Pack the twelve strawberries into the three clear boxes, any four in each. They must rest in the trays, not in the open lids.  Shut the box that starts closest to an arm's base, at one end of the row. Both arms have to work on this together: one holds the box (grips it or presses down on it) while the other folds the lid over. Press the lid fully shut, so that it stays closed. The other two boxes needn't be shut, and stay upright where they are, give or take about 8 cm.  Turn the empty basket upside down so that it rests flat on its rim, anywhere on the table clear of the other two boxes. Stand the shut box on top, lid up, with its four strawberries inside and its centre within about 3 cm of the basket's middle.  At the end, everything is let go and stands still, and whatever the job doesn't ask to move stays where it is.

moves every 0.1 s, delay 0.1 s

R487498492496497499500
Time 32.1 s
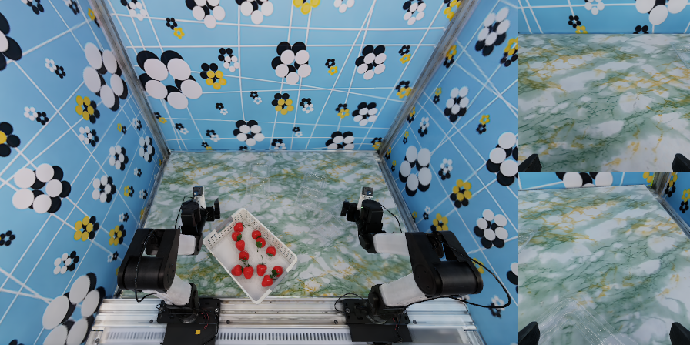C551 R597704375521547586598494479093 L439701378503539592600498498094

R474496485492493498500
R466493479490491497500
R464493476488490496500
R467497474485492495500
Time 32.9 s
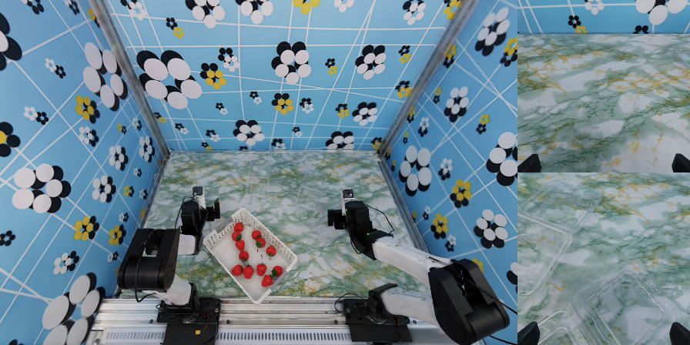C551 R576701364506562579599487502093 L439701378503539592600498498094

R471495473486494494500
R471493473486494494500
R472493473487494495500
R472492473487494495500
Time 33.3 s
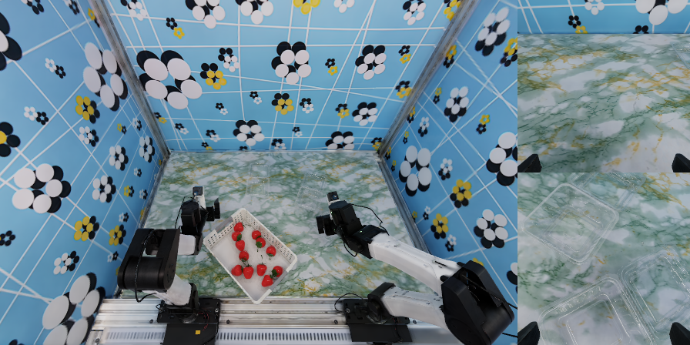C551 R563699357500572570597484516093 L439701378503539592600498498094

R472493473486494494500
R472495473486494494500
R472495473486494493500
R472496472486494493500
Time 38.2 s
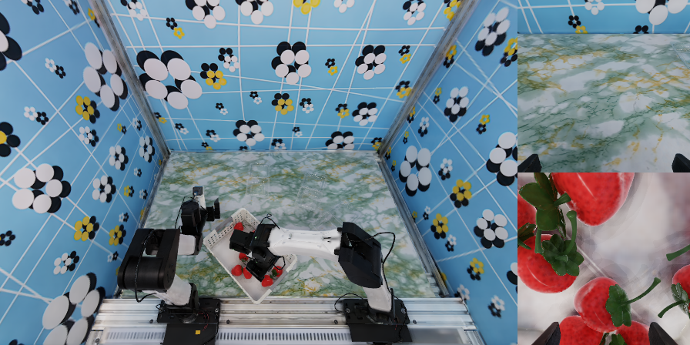C551 R499713312503600499563499578063 L439701378503539592600498498094

R494517501501500503500
R496512501501500502495
R499509500500500501495
R500507499500500500494
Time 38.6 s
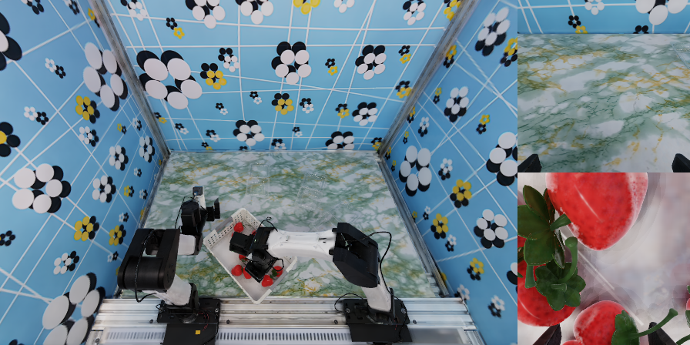C551 R497718313500600500563500578061 L439701378503539592600498498094

R501507499500500500494
R502507499500500499494
R503507499500500499494
R503505499500500499494
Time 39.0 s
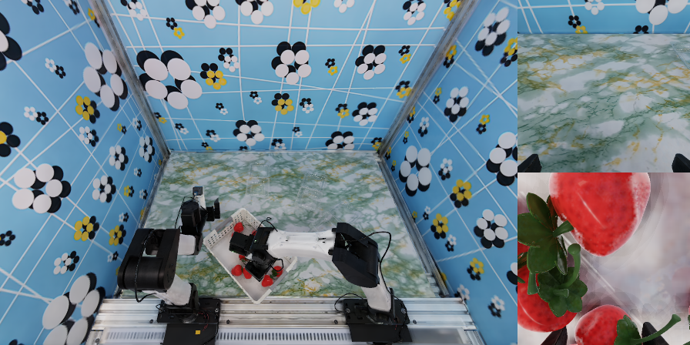C551 R497719313499600500562500578052 L439701378503539592600498498094

R502503499500500500494
R500501500500500500494
R499500500500500500494
R499499500500501500494
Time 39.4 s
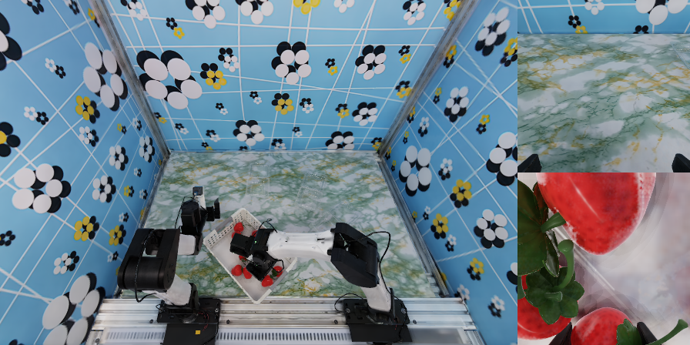C551 R498720312500600500562500578045 L439701378503539592600498498094

R499499500500500500494
R499499501500501500494
R499499501500501500494
R499499501500501500494
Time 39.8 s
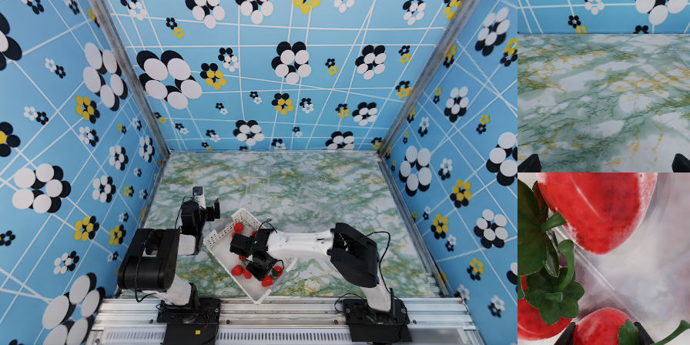C551 R498720312500600500562500578039 L439701378503539592600498498094

R499499501500500500495
R499498501500500500507
R500483501 L506496495497503501500
R500469500 L512492490494505502500
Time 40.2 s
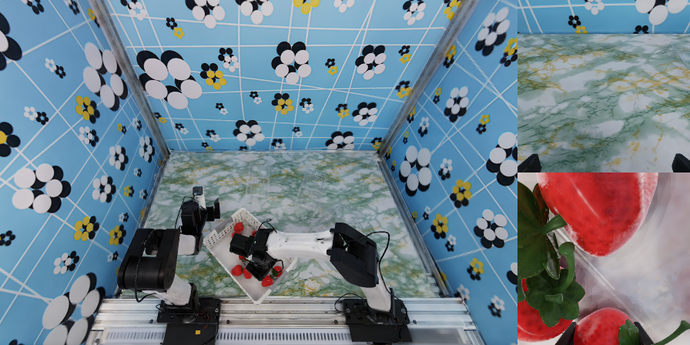C551 R497720312500600500562500578039 L439701378503539592600498498094

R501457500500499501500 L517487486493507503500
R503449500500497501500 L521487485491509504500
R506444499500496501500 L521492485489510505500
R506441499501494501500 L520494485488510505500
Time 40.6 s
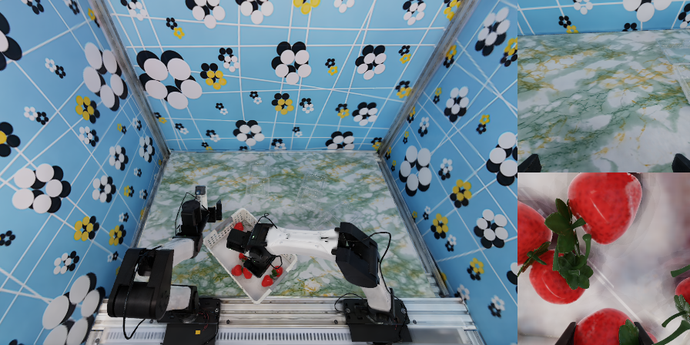C551 R496711313501600500562500579038 L444696374507543590600500492094

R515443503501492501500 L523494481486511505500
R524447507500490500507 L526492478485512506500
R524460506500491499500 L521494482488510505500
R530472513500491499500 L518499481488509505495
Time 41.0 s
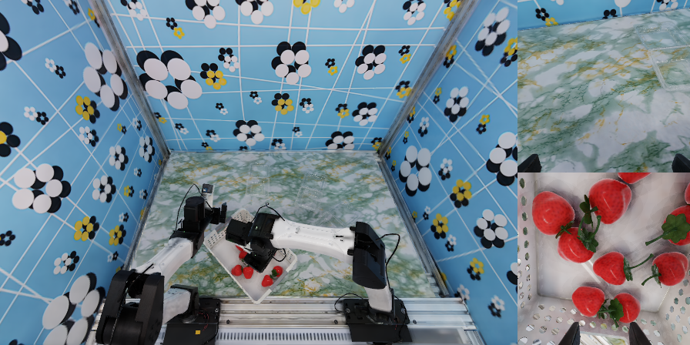C551 R497697313500600500556500583034 L451691369514552584598504482094

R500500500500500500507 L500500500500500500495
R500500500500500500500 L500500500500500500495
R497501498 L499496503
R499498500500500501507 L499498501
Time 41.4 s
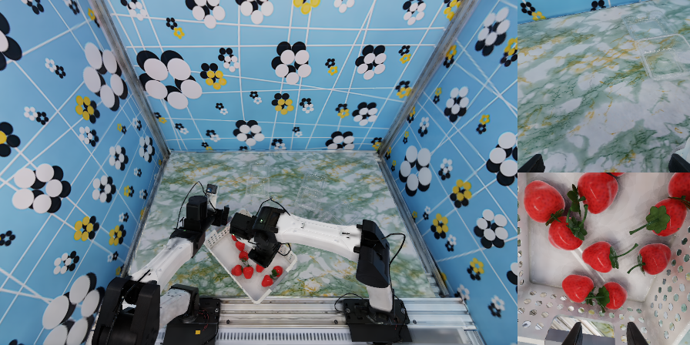C551 R500694315501600499554500584032 L453692367516556582597505478089

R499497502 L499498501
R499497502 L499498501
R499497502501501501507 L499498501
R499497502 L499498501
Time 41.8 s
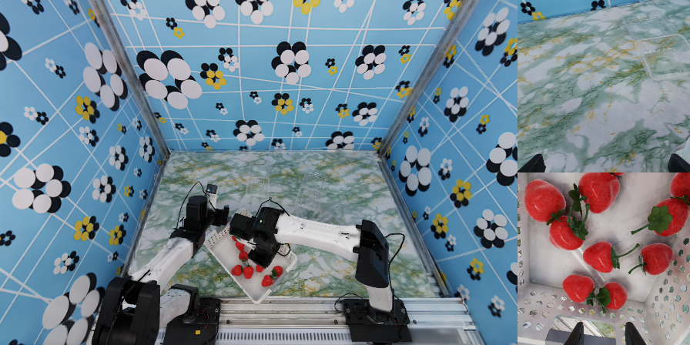C551 R500695315501600499554500584029 L453692367516556582597505478088

R499497502 L499498501
R500497501500500501507 L499498501
R500498501 L499498501
L499498501
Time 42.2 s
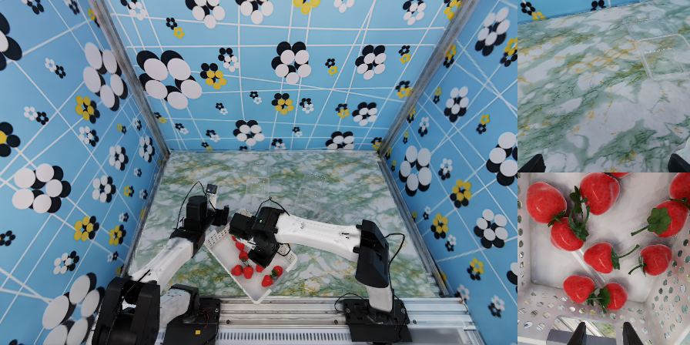C551 R500694315501600499554500584025 L453692367516556582597505478088

R500498500500500501507 L500498501
L500498501
L500498501
R500498500500500500508
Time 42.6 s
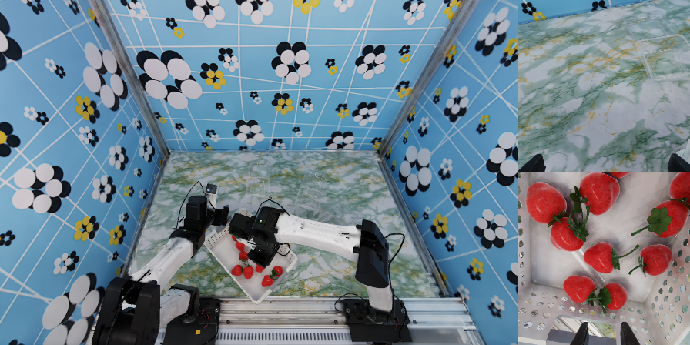C551 R500694315501600499554500584023 L453691367516555582597505478088

hold
R499500500500508501514 L500499501500500500495
R499503500500516501514 L500499500500500500495
R499505501500522501511 L500499500500500500494
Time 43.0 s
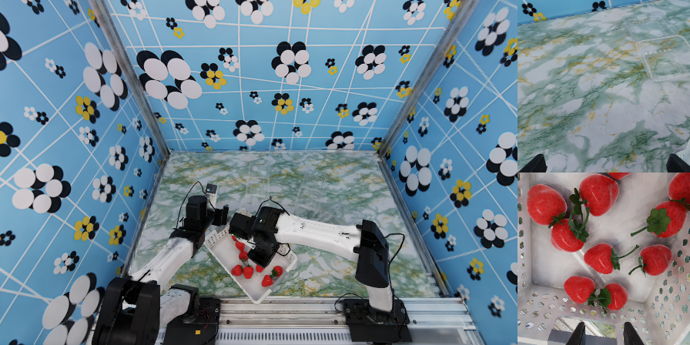C551 R499694315500600500556500583031 L453691367516555582597505478085

R499507501500526500500 L501499500500500500494
R500509500500527500506 L501499500500500500494
R501510500499528500505 L500499500500500500494
R501512500499529499507 L500499500500500500494
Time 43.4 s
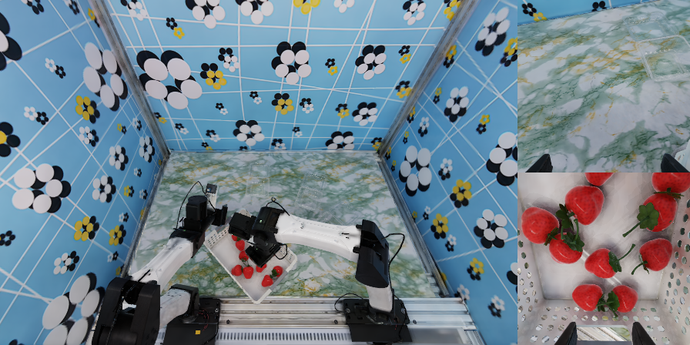C551 R498695315498600500573501568040 L453691367516555582597505478077

R500511501499529499505 L500499500500500500494
R500512501500529500506 L500499500500500500494
R500513501499529499500 L500500500500500500494
R501517500499528499506 L501500500500500500494
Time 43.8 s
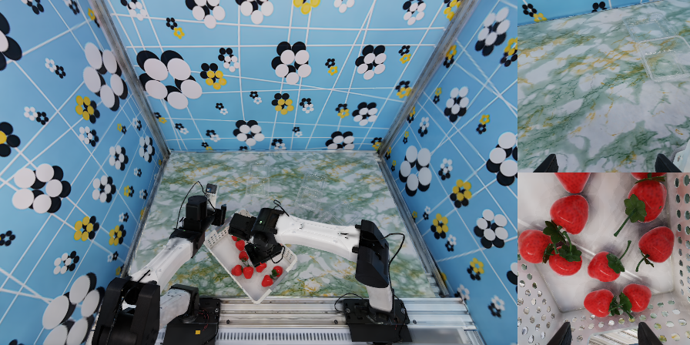C551 R498696315497600500589502546048 L453691367516555582597505478069

R500518501500527499505 L500500500500500500494
R501529501499521498500 L500500500500500500494
R501536501500516498500 L500500500500500500494
R501545501500510498500 L500500500500500500495
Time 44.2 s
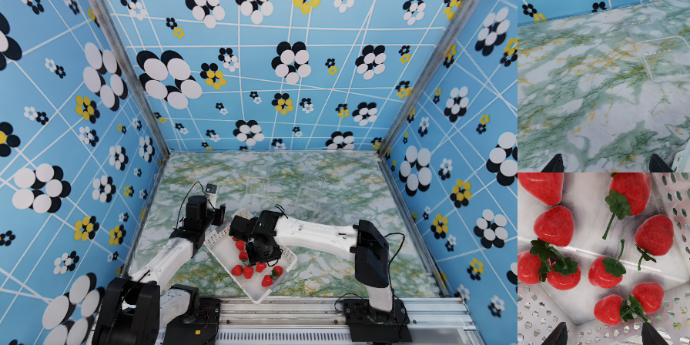C551 R497700315496600500597503525053 L453691367516555582597505478061

R500552501500507498500
R499547502500504498500
R498540503
R497530503
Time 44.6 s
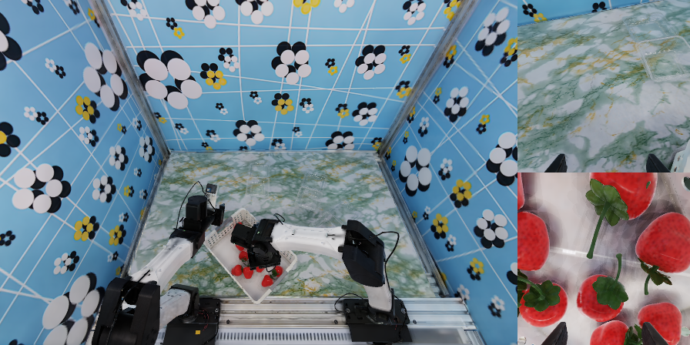C551 R498711315498600500598502519053 L453691367516555582597505478058

R499525502
R502520501500501499495
R504516500500501498495
R505514499500501497494
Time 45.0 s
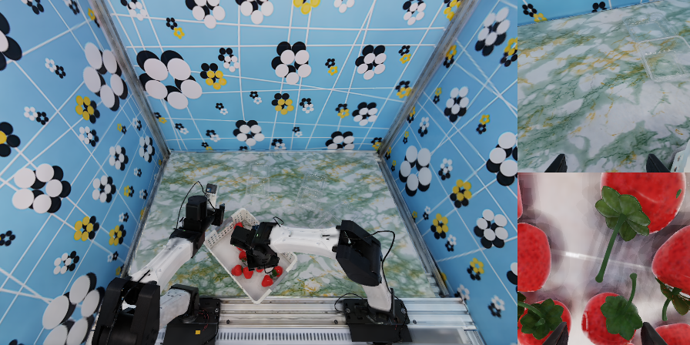C551 R496715316496600501598504518052 L453691367516555582597505478058

R505512500500501497494
R506512499499501497494
R507512499499501496494
R506511499499501496494
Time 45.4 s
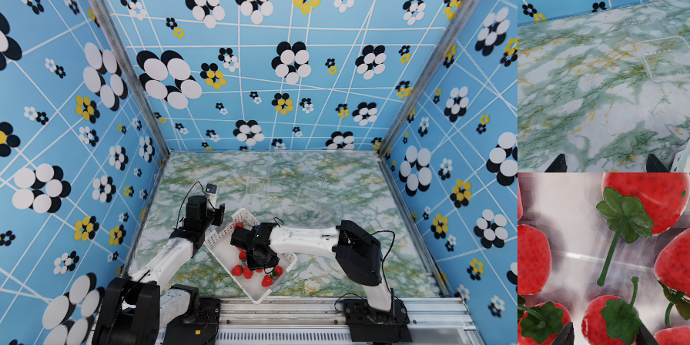C551 R496716316495600501598504518042 L453691367516555582597505478058

R505508500500501497494
R504505500500500498494
R504505500500500498494
R504505500500500498494
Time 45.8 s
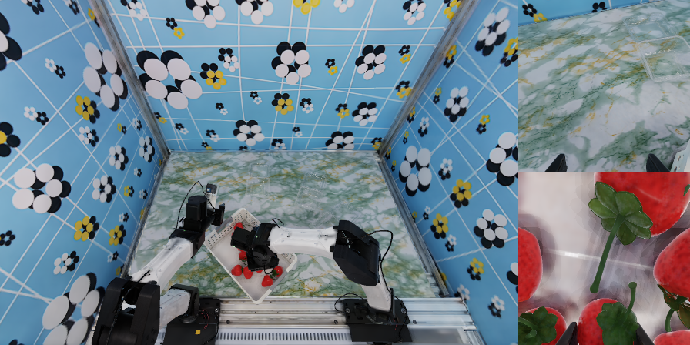C551 R497718316497600500598503517038 L453691367516555582597505478058

R504505500500500498495
R503504500500500498507
R504489500 L503500495498501500500
R504474500501501499500 L506499490495502501500
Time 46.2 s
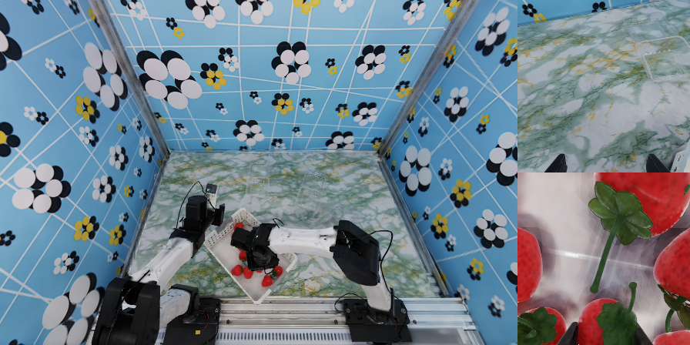C551 R497718316496600500598503517037 L453691367516555582597505478058

R504460499 L508499485493502501500
R502460500 L507500488494502501500
R497449502503503504500 L507503486492502501500
R496440502505504507500 L506506484491502501500
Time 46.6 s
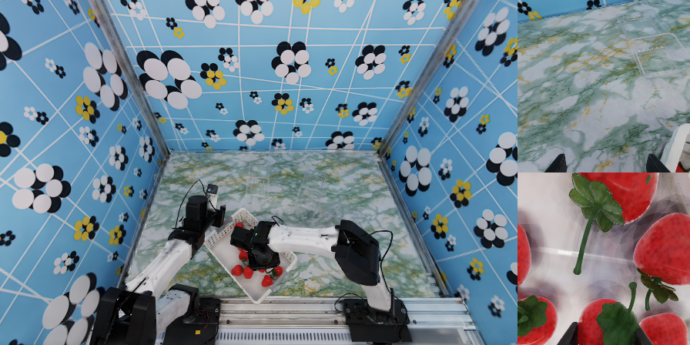C551 R499714315502600499599498516037 L455689364517558580597504476058

R495430502506505508500 L508504482490502501500
R503427507508507511500 L510504479489502501500
R513430511509509511500 L511505476487503502500
R516445508507507509500 L507507480489502502500
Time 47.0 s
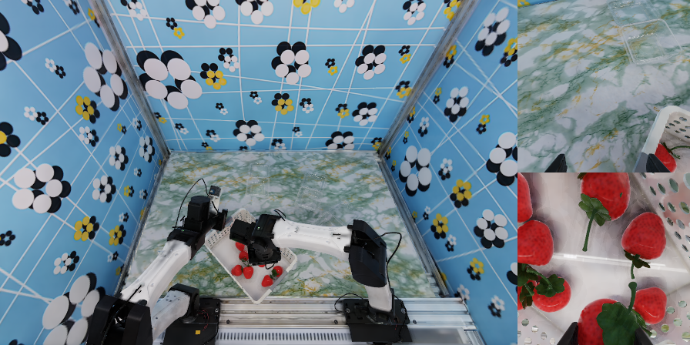C551 R499704316500600502599500512037 L457689360519563575596503473058

R525461512507507508500 L505507480489501502500
R532474516507507507500 L505508480489501502500
R537479520508508508500 L507506479490502502500
R533475524509507511500 L507504479490502502500
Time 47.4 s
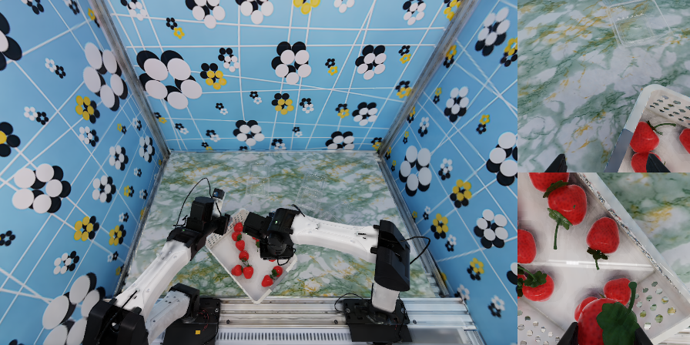C551 R510696319499600507600501503037 L460690354521570568595501469058

R529474525511506512500 L506504479490501502500
R528476525511505512500 L506504480489501502500
R516478519510502511500 L504505484492500502500
R517480520510501511500 L503505484492500502500
